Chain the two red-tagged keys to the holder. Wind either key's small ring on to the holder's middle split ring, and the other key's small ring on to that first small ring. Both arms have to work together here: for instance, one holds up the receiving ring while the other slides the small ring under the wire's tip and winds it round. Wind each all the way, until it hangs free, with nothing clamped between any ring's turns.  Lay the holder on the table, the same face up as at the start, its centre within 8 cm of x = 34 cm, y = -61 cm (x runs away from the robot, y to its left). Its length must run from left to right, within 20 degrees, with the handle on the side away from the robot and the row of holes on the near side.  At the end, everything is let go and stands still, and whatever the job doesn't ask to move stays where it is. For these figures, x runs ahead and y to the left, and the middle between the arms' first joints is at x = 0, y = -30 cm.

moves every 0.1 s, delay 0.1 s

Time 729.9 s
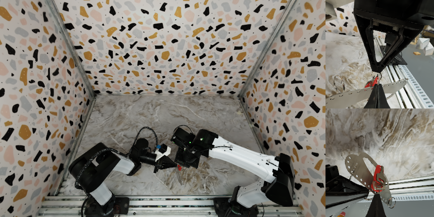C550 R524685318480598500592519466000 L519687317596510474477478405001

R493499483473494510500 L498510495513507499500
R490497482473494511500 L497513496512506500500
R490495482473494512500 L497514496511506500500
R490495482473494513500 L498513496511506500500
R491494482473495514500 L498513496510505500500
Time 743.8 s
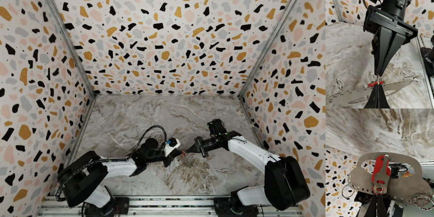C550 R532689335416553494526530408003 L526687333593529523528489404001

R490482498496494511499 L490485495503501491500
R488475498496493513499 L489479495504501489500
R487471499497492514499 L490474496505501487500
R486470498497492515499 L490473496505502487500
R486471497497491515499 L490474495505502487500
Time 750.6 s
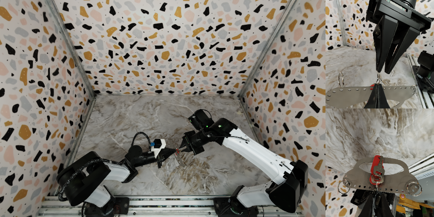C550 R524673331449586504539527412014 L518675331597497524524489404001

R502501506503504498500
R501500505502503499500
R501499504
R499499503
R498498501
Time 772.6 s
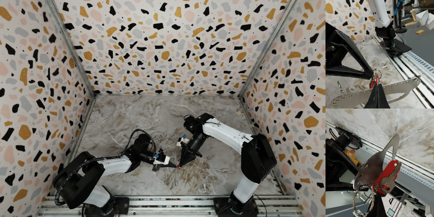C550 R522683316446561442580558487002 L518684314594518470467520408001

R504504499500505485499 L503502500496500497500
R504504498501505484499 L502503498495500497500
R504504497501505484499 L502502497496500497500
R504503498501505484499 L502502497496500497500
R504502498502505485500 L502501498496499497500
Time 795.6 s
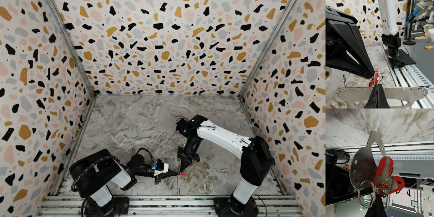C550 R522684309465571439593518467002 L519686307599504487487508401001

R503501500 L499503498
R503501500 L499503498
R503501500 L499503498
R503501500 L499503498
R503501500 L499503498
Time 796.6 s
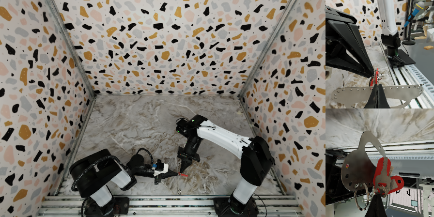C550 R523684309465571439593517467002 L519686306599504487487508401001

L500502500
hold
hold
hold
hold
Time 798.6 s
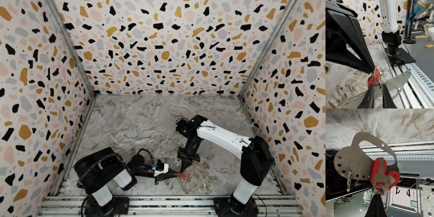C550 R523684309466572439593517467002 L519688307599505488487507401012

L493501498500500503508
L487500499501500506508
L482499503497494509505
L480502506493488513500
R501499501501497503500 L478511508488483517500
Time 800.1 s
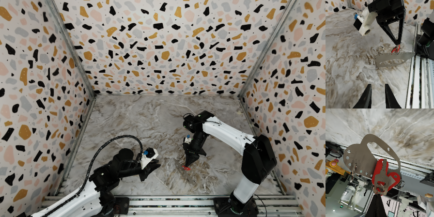C550 R531685317465576446592538495002 L497680318584544533541488410020

R528497531523479511500 L457495511485478521500
R529496534524478510500 L455492512485479521500
R530496535525478509500 L454492511485479521500
R531496537525477507500 L452492509485480521500
R532497538525476506500 L452489507486481521500
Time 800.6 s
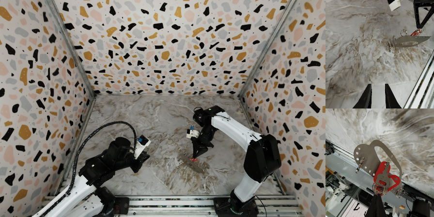C550 R543686329467584458585546525002 L482674327558567546569489428020

R532497539524476504500 L451487506486482520500
R532498538523476503500 L451485505486483520500
R524499529518481501500 L461490499489488516500
R525502531517480500500 L468492495491492514500
R527503535518479499500 L471494493491494513500
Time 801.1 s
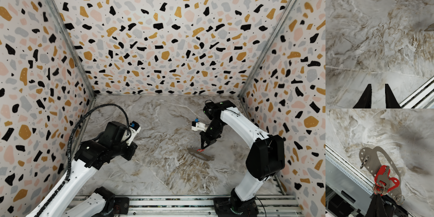C550 R553685339471591469576541551002 L469668333536581547584495445020

R532504542519478498500 L477494494493496510500
R534505545520477497500 L484495494496498507500
R533506545519476496500 L490499490497501505500
R533506545518475495500 L492499491498501504500
R532506544517475494500 L493498492498501503500
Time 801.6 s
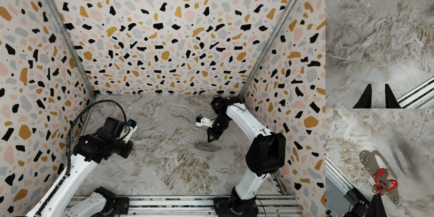C550 R564686350478596480562529573002 L464667333527586543586498450020

R532506543516475493500 L494497493499501503500
R531506540515476493500 L495496494
R531505539514476492500 L497496496
R529504537512477492500 L498498497
R526504535511479492500
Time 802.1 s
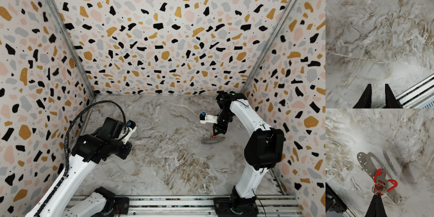C550 R575688361487599489541515590002 L463666331525587542586500449020

R520503529509483493500
R518502525508485494500
R516501523507486495500
R516501522507487495500
R514502520506490495500
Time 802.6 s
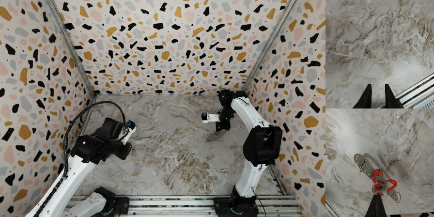C550 R581689368494600493522508597002 L462666331525587542586500449020

R513502519505490495500
R513501520505489495500
R514501520506488496500
R512501516505491496500
R511501515505489496500
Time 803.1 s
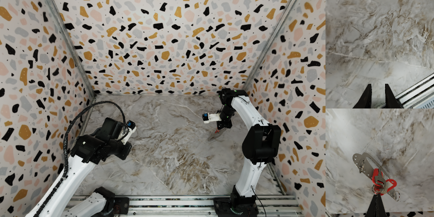C550 R583690370497600495512506599002 L462666331525587542586500449020

R510501515505487496500
R509501515504489497500
R508501515504493497500
R508500514504496497500
R507500512504498497500
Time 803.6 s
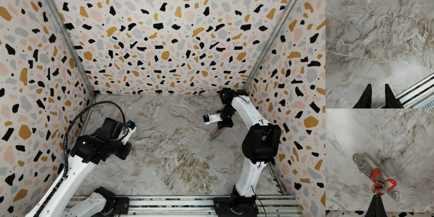C550 R584690371498600495501505600002 L462666331525587542586500449020

R507500512504499497500
R507500512504499497500
R506500510503499498500
R504501507
R502501504
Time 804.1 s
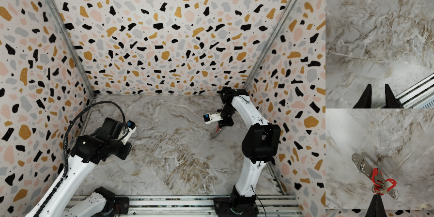C550 R585690373500600497500503600002 L462666331525587542586500449020

hold
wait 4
R500501500500506500500
R500502500500511500500
R500503500500518500500
R500505500500523500500
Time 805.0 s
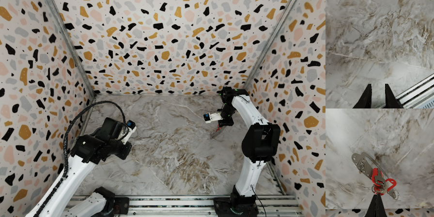C550 R586690375500600499505501600002 L462666331525587543586500449020

R500506500500527500500
R500508499499529500500
R500510498498531500500
R501511497498531500500
R501512496498531500500
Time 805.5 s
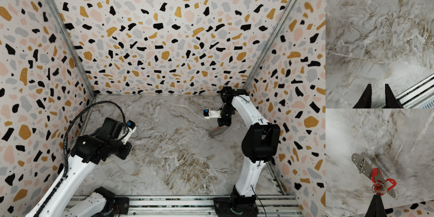C550 R586691376500600500536499593002 L462666331525587543586500449020

R501512496498531500500
R501510497498528500500
R501509498498526500500
R501511495498518500500
R501514493498512500500
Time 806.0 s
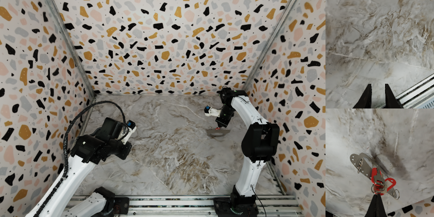C550 R586692376500600500561500579002 L462666331525587543586500449020

R501514488498507500500
R501511485499505500500
R501506483501504500500
R501499481503503500500
R501495481505503501500
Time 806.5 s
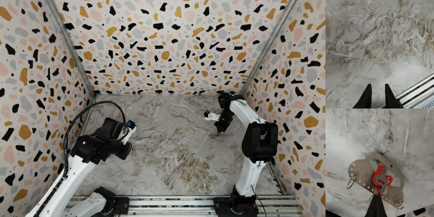C550 R586700370501600494565504576002 L462666331525587542586500449020

R500495480505502501500
R500500480504502501500
R500505480503502501500
R499508482503502501500
R499508484503502501500
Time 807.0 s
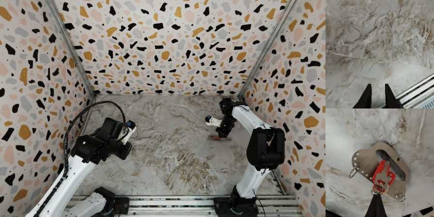C550 R586701363501600496565503576002 L462666331525587542586500449020

R499504490504502501500
R499503493504502501500
R498503494504502501500
R498504492503502501500
R498503493502502501500
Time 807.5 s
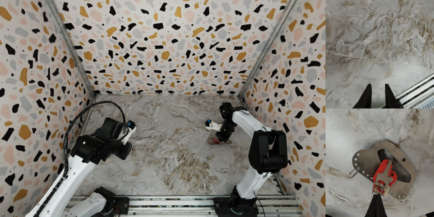C550 R586705359501600496565502576002 L462666331525587542586500449020

R498502494503502501500
R498503494503502501500
R498504493502502501500
R498502494
R498500495
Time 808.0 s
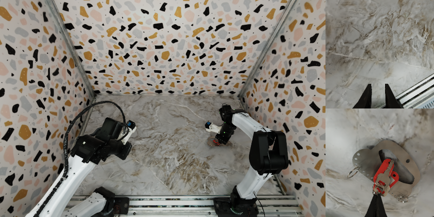C550 R586708358501600497565502576002 L462666331525587542586500449020

R498498496
R498497496
R498497496
R498497495
R498497496
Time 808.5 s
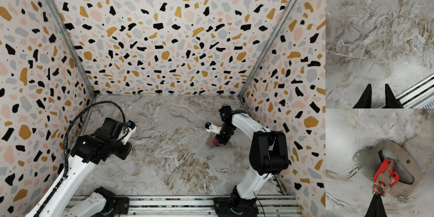C550 R586708358501600497566502575002 L462666331525587542586500449020

R498498497
R498499499
R498501499
hold
hold
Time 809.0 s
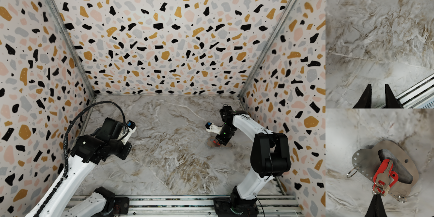C550 R586707357500600499567501574002 L462666331525587542586500449020

hold
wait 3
R500504497
R500508495
R501511493
R501511494
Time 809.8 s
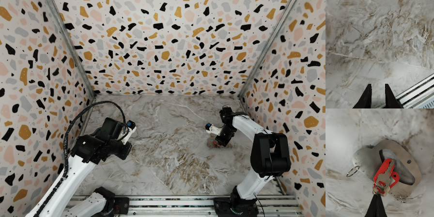C550 R586710355500600497567503574002 L462666331525587542586500449020

R500509496
R500507497
R500504499
R500504498
R500505497
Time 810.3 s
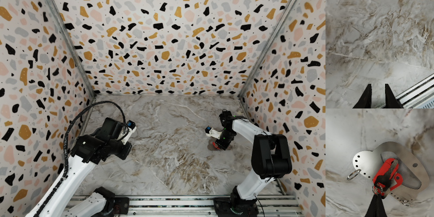C550 R586713353500600498567502574002 L462666331525587542586500449020

R500505497
R501505496
R501505496
R501505497
R500504498
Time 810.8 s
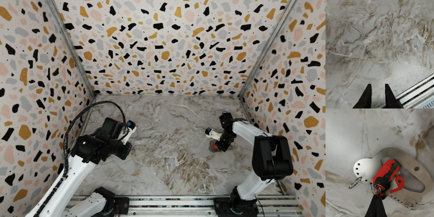C550 R586714352499600499567501574002 L462666331525587542586500449020

R500503498
R501503498
R501503498
R501503498
R501503498
R501502499
R501502499
R501502499
R501502499
R501502499
R501502499
R501502499
R501502499
R500502499
R500502499
R501502499
R501502499
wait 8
R500499499
R500497499
R500497499500500500514
R500497499500500500512
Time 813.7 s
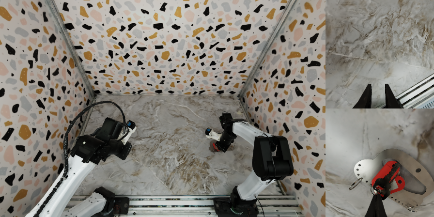C550 R586715351499600499567501574004 L462666331525587542586500449020

R500497499500500500509
R499495501
R499495502
R500495502
R500489502
R500483502
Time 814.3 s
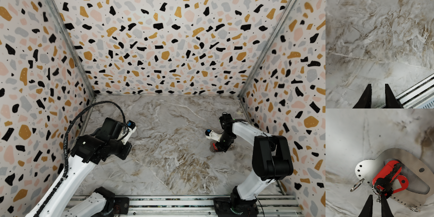C550 R586715350500600498567502574013 L462666331525587542586500449020

R499469501502500500507
R499455501503500500507
R499445497504500500500
R500442491503500500500
R500460489
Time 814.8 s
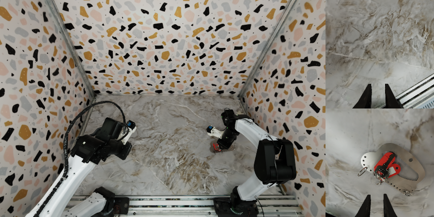C550 R586704350500600498567501574020 L462666331525587542586500449020

R500477491
R499490494
R499493499
R499493502
R499493504503499500500
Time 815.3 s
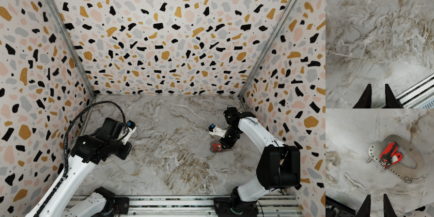C550 R587698346500600496567503574020 L462666331525587542586500449020

R499493504503499500500
R499493504503499500500
R499495503
R499497502
hold
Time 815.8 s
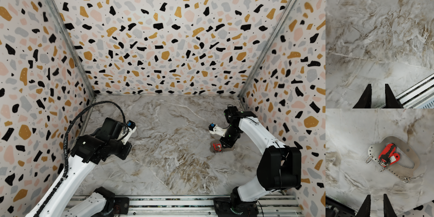C550 R586696347500600498567501574020 L462666331525587542586500449020

hold
hold
hold
hold
hold
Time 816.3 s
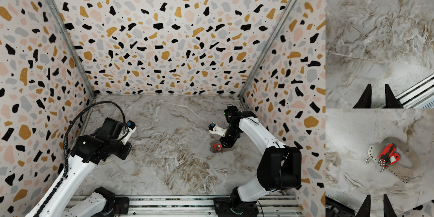C550 R586696347500600498567501574020 L462666331525587542586500449020

hold
hold
hold
hold
hold
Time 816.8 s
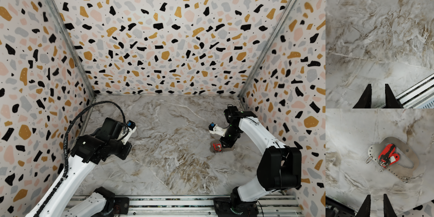C550 R586696347500600498567501574020 L462666331525587542586500449020

hold
hold
hold
hold
hold
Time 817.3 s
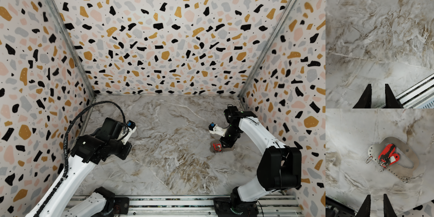C550 R586696347500600498567501574020 L462666331525587542586500449020

done
